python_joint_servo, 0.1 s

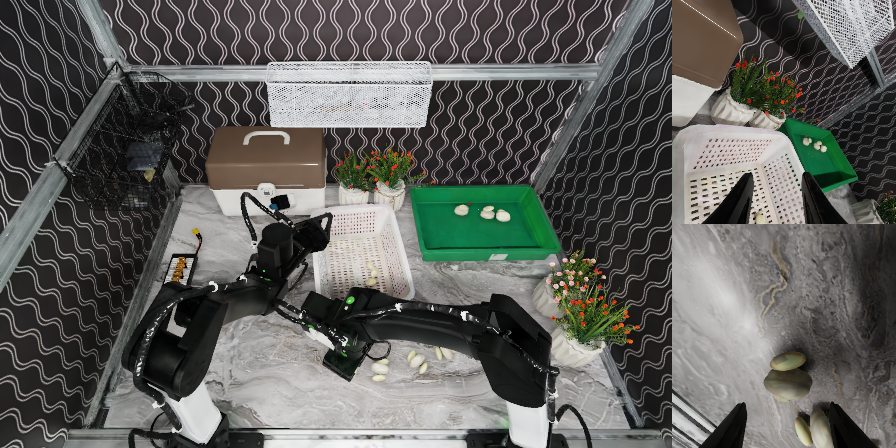R joints 64 113 85 -59 0 7, 167 34 57, 2 4 -100, 84 -54 0, 60. L joints -23 98 47 44 8 -42, 450 91 196, 85 -51 -13, -30 -68 67, 37. Camera -124 56 884, 63 0 -78, 0 -100 0
right.servo_j([1.119, 1.978, 1.477, -1.032, 0.009, 0.122])
right.gripper.move(0.060)
left.servo_j([-0.403, 1.716, 0.818, 0.775, 0.138, -0.731])
left.gripper.move(0.037)

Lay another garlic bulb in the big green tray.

right.servo_j([1.118, 2.030, 1.407, -0.919, 0.006, 0.122])
left.gripper.move(0.038)
